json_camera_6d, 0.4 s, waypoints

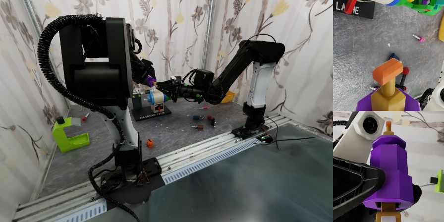R -32 -109 587, -98 -19 0, -15 79 59, 16. L -66 -130 608, 47 39 79, 58 -81 5, 35. Camera 430, 0 -88 -48
{"right": {"position": [-0.032, -0.109, 0.587], "rotation": [0.112, -0.581, 0.806, -0.154, 0.791, 0.592], "gripper": 0.016}, "left": {"position": [-0.066, -0.130, 0.608], "rotation": [-0.661, -0.441, 0.607, 0.584, -0.810, 0.048], "gripper": 0.035}}

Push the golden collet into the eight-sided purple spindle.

{"right": {"position": [-0.032, -0.122, 0.599], "rotation": [0.178, -0.567, 0.804, -0.157, 0.791, 0.592], "gripper": 0.000}, "left": {"position": [-0.044, -0.112, 0.591], "rotation": [-0.634, -0.384, 0.671, 0.571, -0.818, 0.072], "gripper": 0.000}}
